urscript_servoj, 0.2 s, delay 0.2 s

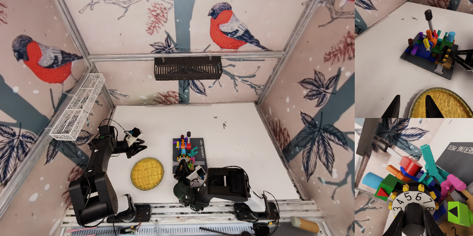R joints 81 127 45 67 80 74, 223 36 80, 100 0 -6, -5 -52 -86, 24. L joints 17 77 53 -50 58 72, 284 242 184, 38 -77 -52, -90 -44 0, 32. Camera -119 63 883, 64 0 -77, -2 -100 -1
servoj([1.4126, 2.2223, 0.7905, 1.1641, 1.4014, 1.2940]) # right
rq_move(186) # right
servoj([0.2895, 1.3494, 0.9207, -0.8769, 1.0140, 1.2641]) # left
rq_move(162) # left

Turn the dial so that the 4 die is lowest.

servoj([1.4115, 2.2369, 0.7888, 1.1540, 1.3908, 1.2800]) # right
rq_move(217) # right
rq_move(164) # left
